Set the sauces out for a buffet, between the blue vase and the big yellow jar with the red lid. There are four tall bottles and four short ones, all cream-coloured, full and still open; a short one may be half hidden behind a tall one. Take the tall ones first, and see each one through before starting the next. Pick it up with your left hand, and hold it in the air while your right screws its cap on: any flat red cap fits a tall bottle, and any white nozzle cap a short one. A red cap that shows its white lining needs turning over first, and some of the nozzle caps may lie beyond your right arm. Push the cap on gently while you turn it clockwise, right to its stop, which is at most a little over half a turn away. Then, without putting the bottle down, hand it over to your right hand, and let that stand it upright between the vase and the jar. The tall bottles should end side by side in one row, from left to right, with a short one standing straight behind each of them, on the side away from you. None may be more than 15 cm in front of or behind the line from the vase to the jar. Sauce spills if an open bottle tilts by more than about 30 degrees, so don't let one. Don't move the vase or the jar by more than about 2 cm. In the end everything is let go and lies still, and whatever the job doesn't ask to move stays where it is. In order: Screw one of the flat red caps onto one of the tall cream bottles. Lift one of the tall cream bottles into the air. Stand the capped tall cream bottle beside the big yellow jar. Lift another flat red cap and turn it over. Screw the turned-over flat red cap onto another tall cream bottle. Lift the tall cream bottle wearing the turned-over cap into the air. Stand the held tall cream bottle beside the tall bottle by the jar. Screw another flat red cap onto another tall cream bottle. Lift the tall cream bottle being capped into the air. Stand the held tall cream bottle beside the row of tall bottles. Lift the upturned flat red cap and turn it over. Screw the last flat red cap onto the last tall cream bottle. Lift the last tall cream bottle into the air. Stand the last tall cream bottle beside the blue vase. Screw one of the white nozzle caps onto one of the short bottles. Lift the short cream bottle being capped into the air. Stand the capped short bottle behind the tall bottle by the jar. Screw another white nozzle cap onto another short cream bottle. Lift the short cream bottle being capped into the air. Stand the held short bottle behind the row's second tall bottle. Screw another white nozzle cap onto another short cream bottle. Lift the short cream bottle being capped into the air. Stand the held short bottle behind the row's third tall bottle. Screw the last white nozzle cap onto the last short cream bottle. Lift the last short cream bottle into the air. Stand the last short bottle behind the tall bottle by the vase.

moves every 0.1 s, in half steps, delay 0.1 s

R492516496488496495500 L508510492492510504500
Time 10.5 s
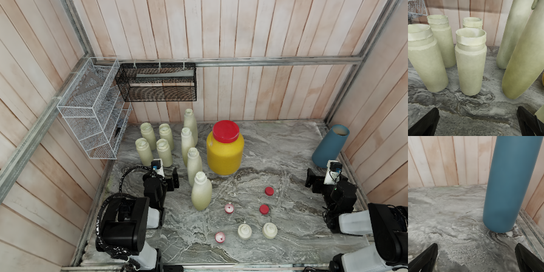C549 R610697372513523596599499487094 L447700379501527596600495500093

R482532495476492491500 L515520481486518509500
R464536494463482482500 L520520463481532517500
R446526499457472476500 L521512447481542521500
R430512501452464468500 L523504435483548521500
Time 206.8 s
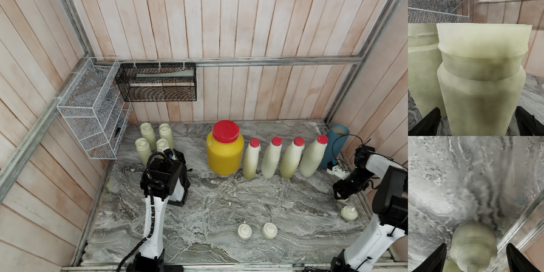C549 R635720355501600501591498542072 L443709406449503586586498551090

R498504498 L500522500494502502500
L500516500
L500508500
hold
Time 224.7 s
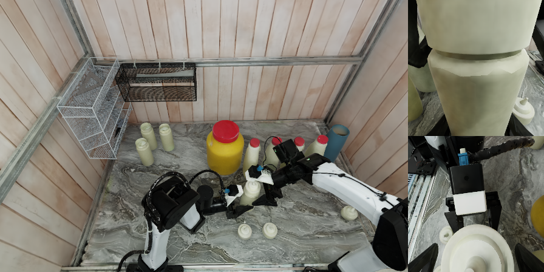C549 R531682341426567495495503600093 L534699342598508518518501402057

R500500500500500500460
R502500500500500500460
R500500500500500500460
R500500498500500500460
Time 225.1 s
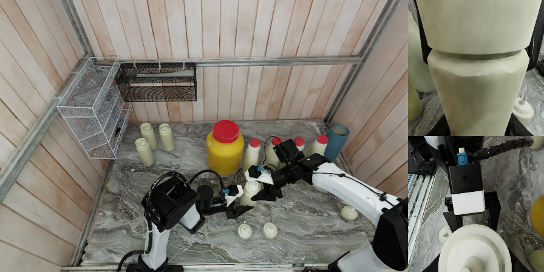C549 R531682341426567495496502600058 L534699342598508518518501402057

R500500498500500500460
R500500498500500500460
R500496498 L500504502500498500490
R498492498500500502490 L498510500498498502490
R496490500502500504490 L498514500496498504535
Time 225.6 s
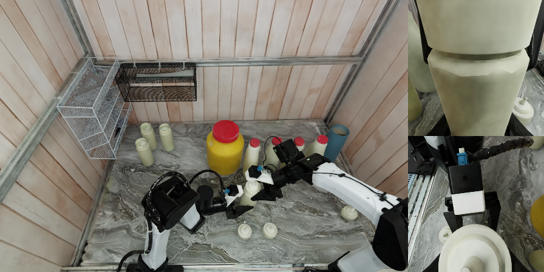C549 R531682341426567495496502600057 L534699342598508518518501402057

R496488500 L498516500494498504535
R496486500 L496518500494498506529
R494486500 L498520498494498506500
R512472497500500502490 L486514493496502504500
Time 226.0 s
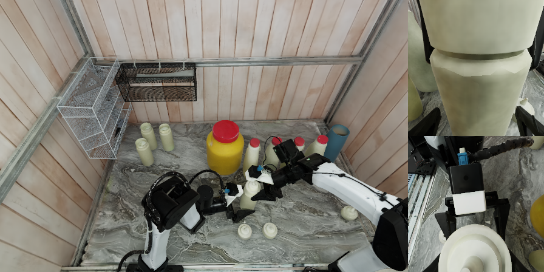C549 R531682341426567495495502600057 L534699342598508518518501402090

R530460493496504500490 L473506485498504502500
R543418510496518500490 L447506485498502502500
R549380528498530502490 L425506486498500502500
R544344546504542506490 L410512500496492504500
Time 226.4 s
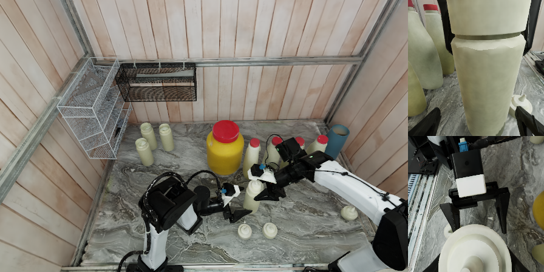C549 R535679342427568495499507600057 L529699342598508520520500402090

R538334548504550504490 L406516511496488504500
R538340548502556504490 L405520517494482504500
R542346550500562502490 L405524519494480504500
R551350564502568504490 L403528521492476506500
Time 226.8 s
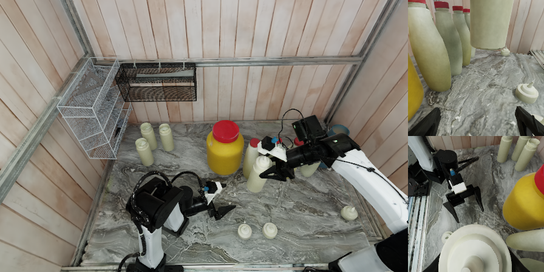C549 R538654350424564512518503598057 L513699347594509532533498405090

R556350577504570506490 L403528523492474506500
R561364609508574510490 L403528525492470506500
R565380637511580512490 L403530527490468506500
R570416657509580512490 L405530531492468504500
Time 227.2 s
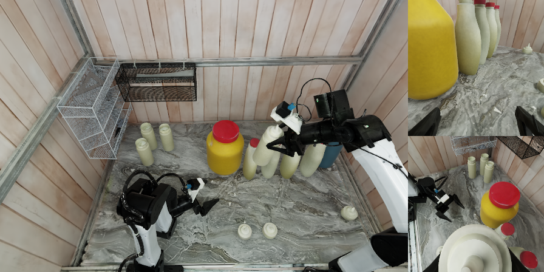C549 R543629361427558538546500589057 L496701354586511550551496414090

R572434669509578512490 L406526537492468504500
R566464671511570512490 L406526537494468504500
R558482673513560511490 L406530535492468504500
R544514664512546507490 L406534535492468504500
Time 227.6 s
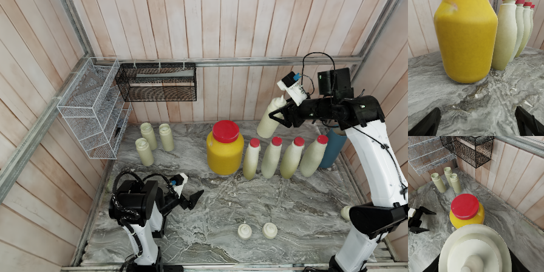C549 R551625388442556559573504569057 L477702364571512570571496429090

R534528663516534507490 L404536535492468504500
R521548649518522503490 L402534535494468504500
R513558642520512501490 L397530533494466504500
R500568626522504499490 L395532529494466504500
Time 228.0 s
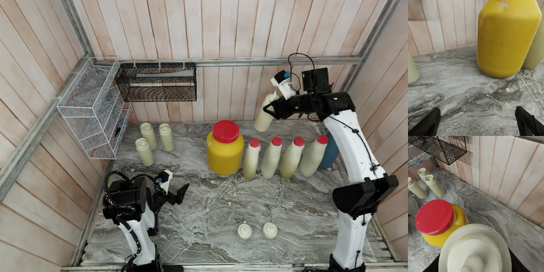C549 R552639406446559561578507562057 L462704370557513581582496442090

R487582615520496495490 L395532527494466504500
R475592595518488493490 L397538529492468504500
R466598582518484493490 L397540533492468504500
R459600564518480491490 L400542539494472502500
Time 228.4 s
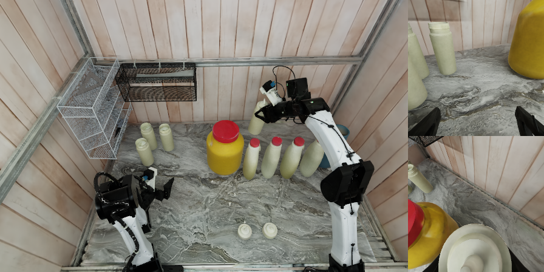C549 R549661420446562557576507564057 L444705376540513591591499459090

R454602552516478491490 L402548541492472500500
R454584544518480493490 L412548540492476498500
R458572538518484495490 L420544538492478498500
R473548531518490497490 L434544535492484498500
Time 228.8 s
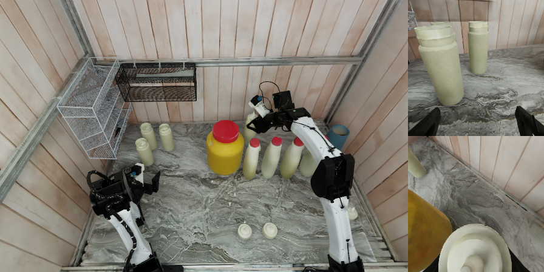C549 R543683425444567549569506572057 L428706384526511596596502473090

R487528529518496501490 L444548533490486496500
R495510526518500501490 L461548526488490495500
R499502522516500501490 L475548521488492493500
R501490522514502501490 L489546513488496493500
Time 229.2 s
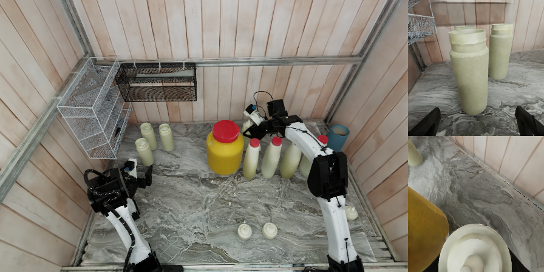C549 R541694425443568546567506574057 L419706391519508598598505480090

R501486520514502501490 L494548504486498493500
R503494518510502500490 L500546498486498493500
R505506514506504498490 L502546496486498493500
R507504512506504498490 L502546496486500493500
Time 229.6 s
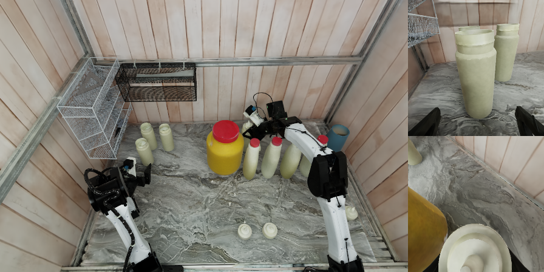C549 R541695425443568546567505574057 L418706392518507598598505482090

R507504512506504498490 L502546496486500493500
R507504512504504498490 L502546494486500493500
R506504510 L504540496486500493500
R508504510 L504526496492500494500
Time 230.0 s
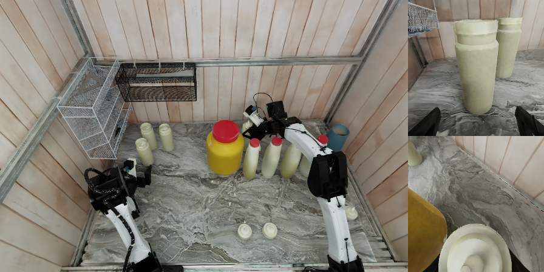C549 R541695426443567547566505575057 L418709392518510598598503482090

R506504510 L502512498
R506504508 L500506498
R506504508
R506504508
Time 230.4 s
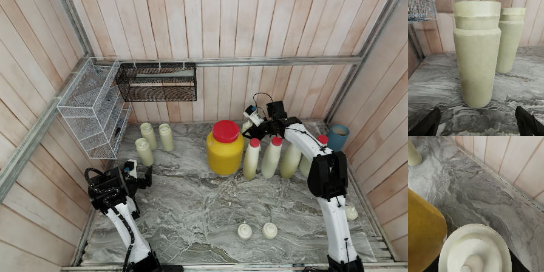C549 R541695426443567547567504574057 L418712392518513598598500482090

R506504506
R504504504
R504504502
R502504502
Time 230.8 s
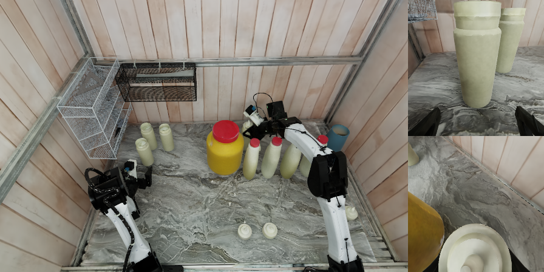C549 R541695427444567549568503574057 L418712392518513598598500482090

hold
hold
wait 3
R500502498500500500518
R500504498500500500518
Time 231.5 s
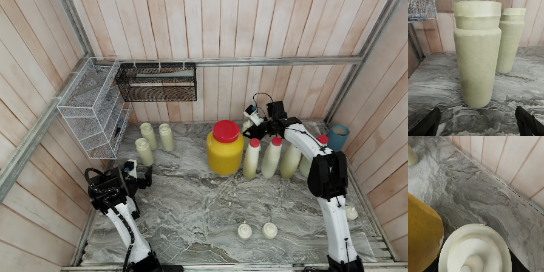C549 R541695427444567549568503574058 L418712392518513598598500482090

R500504498500500500517
hold
R498488502
R498484502
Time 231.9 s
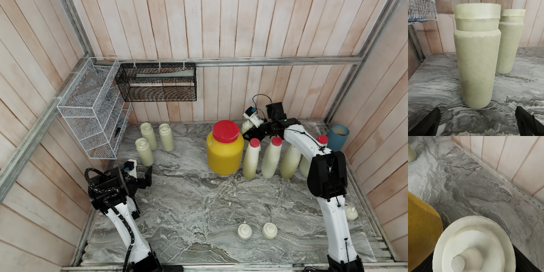C549 R541697426445568548568504573074 L418712392518512598598500482090

R502480498502498500500
R506476492
R513456481498498500500
R521434473
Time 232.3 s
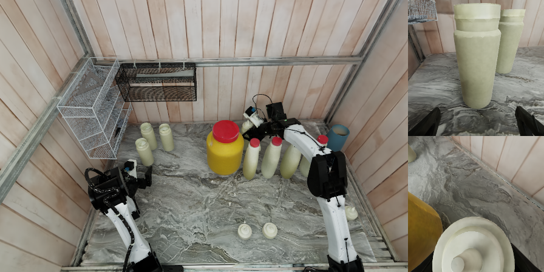C549 R541697426445568548568503573074 L418712392518512598598500482090

R530406467
R538374466504500504500
R557346475510506508500
R569332483515510511500
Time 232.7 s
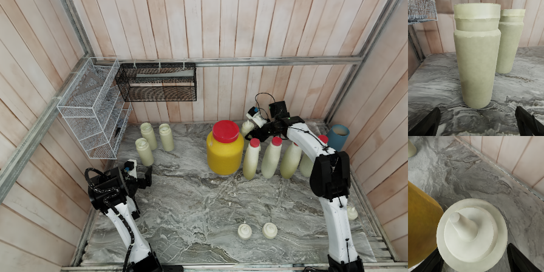C549 R547692423447571546569506572074 L418712392518512598598500482090

R583338482515514513500
R591352480511516514500
R602362465507518514500
R610368451505518512500
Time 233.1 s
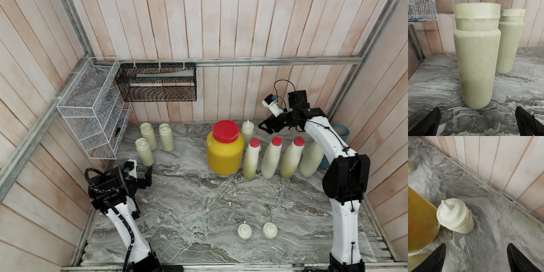C549 R563675424450567556577504564074 L418712392518512598598500482090

R615380424502516508500
R617392402498514502500
R612420378494510496500
R606440369492508490500
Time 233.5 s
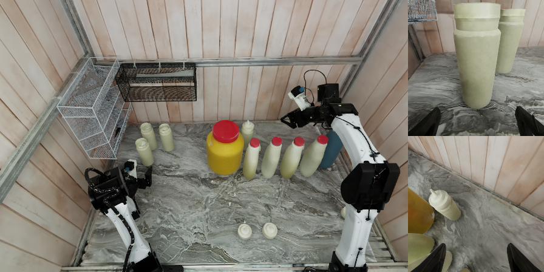C549 R585661415458566563584503553074 L418712392518512598598500482090

R597468357487508485500
R593482357487508481500
R585498362485510479500
R584510368483514475500
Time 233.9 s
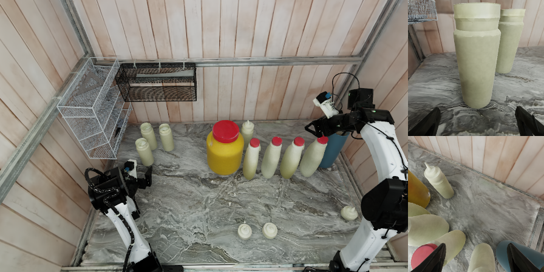C549 R600659397466572561588501548074 L418712392518512598598500482090

R580530368477514475500
R578548364473516475500
R573572362463514480500
R567586363457514482500
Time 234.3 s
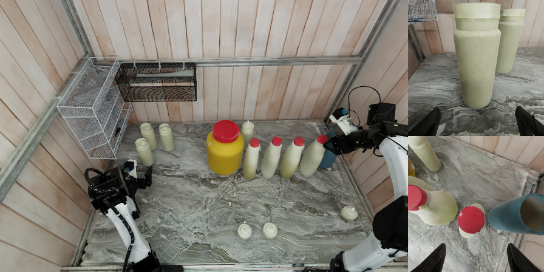C549 R615667376482583553592496538074 L418712392518512598598500482090

R562598369453512482500
R558608371449510484500
R558610373447506483500
R562608375447504481500
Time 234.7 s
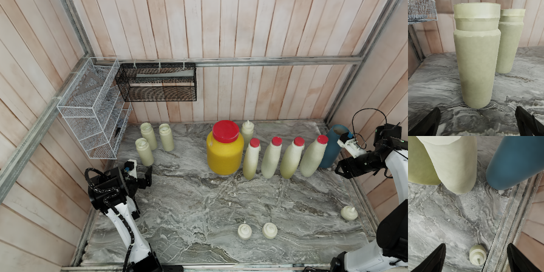C549 R624683361490593535595498532074 L418712392518512598598500482090

R556606381449502480500
R551606385451500484500
R536590410461498488500
R525578429470496493500
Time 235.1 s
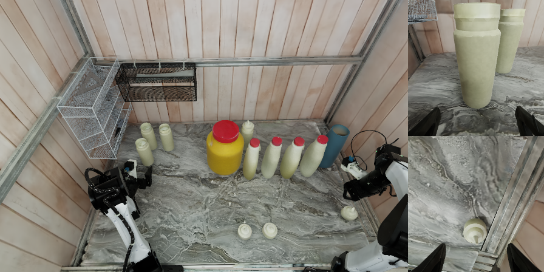C549 R633703342499600509596498529074 L418712392518512598598500482090

R510550453480496497500
R502534466486496499500
R499516474490496500500
R495508478490498502500
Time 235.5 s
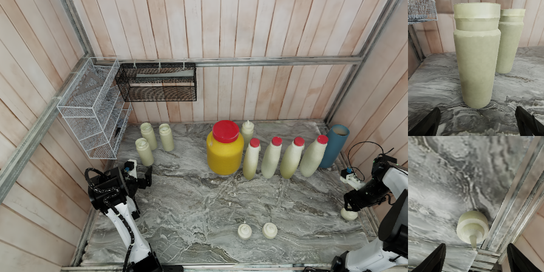C549 R635710338502600504595497530074 L418712392518512598598500482090

R493504478490498502500
R493502478490498504500
R491502476490498504500
R491502476490498504500
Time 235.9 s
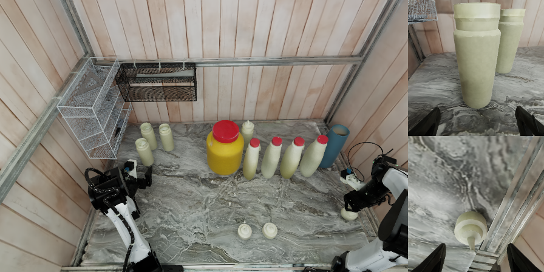C549 R636710338502600504595497530074 L418712392518512598598500482090

R491502478490498504500
R491502480492500504500
R493502484494500504500
R496502490
